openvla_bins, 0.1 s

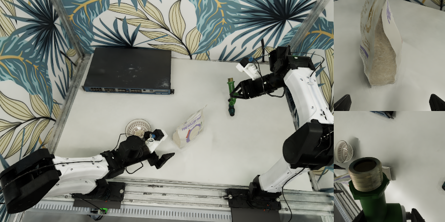R 271 -66 789, -60 24 76, 75 -16 65, 48. L -5 140 823, 80 -16 58, 51 71 -49, 91. Camera 869, 2 -52 -86

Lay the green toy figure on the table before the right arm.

145 137 142 118 145 123 81 132 135 134 132 126 123 252
